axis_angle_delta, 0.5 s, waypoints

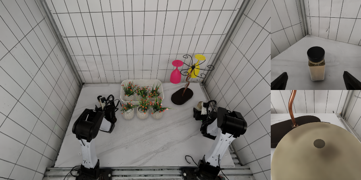R 424 -419 37, 95 0 -30, 0 -100 0, 59. L 444 308 100, 85 51 -17, 51 -86 -4, 92. Camera -129 53 905, 66 1 -75, 0 -100 -2

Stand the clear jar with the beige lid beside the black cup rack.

right position: -0.3 0.1 -0.6; rotation: 0.30 0.95 0.09 1.5; gripper: 1.8
left position: 0.3 0.0 0.1; rotation: -0.27 -0.68 0.68 1.7; gripper: 9.3
